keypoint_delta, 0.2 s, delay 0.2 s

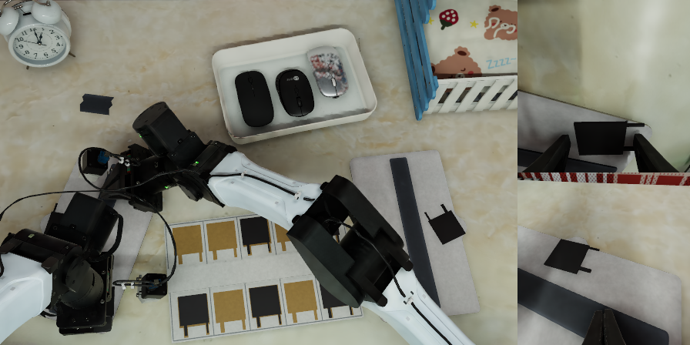R -243 851 324, -84 54 -9, -10 0 99, 0. L -240 852 145, -1 100 -2, 7 -2 -100, 59. Camera 868, 1 92 39, 100 -1 0

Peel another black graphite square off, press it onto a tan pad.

R505516497504505501505506501 L499502501499500520502501475
